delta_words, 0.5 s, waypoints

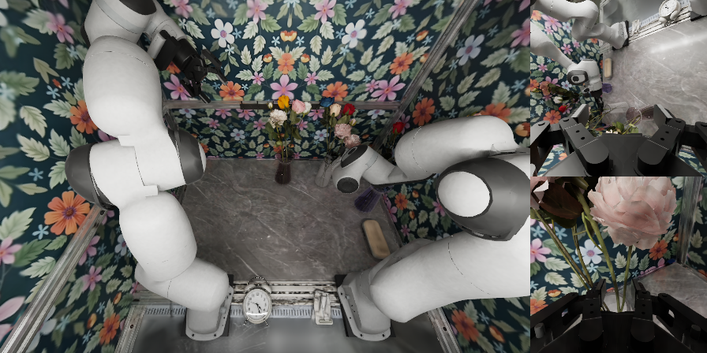R 363 678 651, 23 44 86, 89 25 -37, 35. L -158 312 583, 64 70 -30, -74 68 0, 85. Camera 916, 0 79 61, 100 0 0

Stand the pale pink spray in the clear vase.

R left 26 up 34 near 69 tipnear 1 ccw 3 open 11 L right 0 tipaway 0
